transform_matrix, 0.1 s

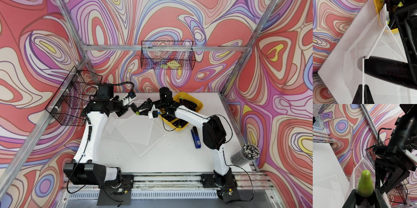R 306 171 295, -35 94 -5, 44 21 87, 27. L 342 242 302, 60 -34 -73, -74 -57 -34, 1. Camera -137 73 892, 64 -1 -77, -1 -100 0
right matrix: -0.827 0.442 -0.347 0.306 -0.281 0.209 0.937 0.171 0.487 0.872 -0.048 0.295; gripper: 0.027
left matrix: 0.302 -0.743 0.597 0.342 -0.745 -0.575 -0.338 0.242 0.594 -0.343 -0.728 0.302; gripper: 0.001

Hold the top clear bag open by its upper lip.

right matrix: -0.825 0.474 -0.307 0.312 -0.240 0.197 0.950 0.176 0.511 0.858 -0.049 0.286; gripper: 0.043
left matrix: 0.309 -0.748 0.588 0.341 -0.742 -0.576 -0.343 0.241 0.595 -0.330 -0.733 0.300
